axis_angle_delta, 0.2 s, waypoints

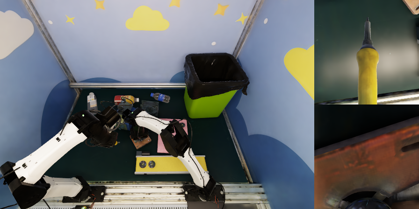R 298 37 32, -2 -2 -100, 24 -97 2, 39. L 184 165 213, 14 -3 -99, -18 -98 0, 14. Camera -121 -53 879, 64 -2 -77, -1 -100 1

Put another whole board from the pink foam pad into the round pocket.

right position: 0.9 0.4 0.1; rotation: 0.69 -0.72 0.00 0.8; gripper: 2.9
left position: 0.0 0.0 0.0; gripper: 0.0
